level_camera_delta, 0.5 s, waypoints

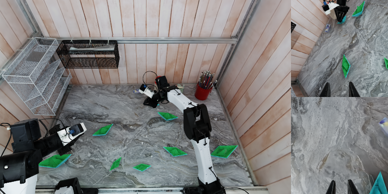R -4 806 642, -66 72 23, 40 8 91, 19. L -268 578 314, 47 54 69, 48 51 -72, 22. Camera 901, 0 76 65, 100 1 0

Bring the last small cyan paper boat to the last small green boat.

R566520549505514492499 L500500500500500500501
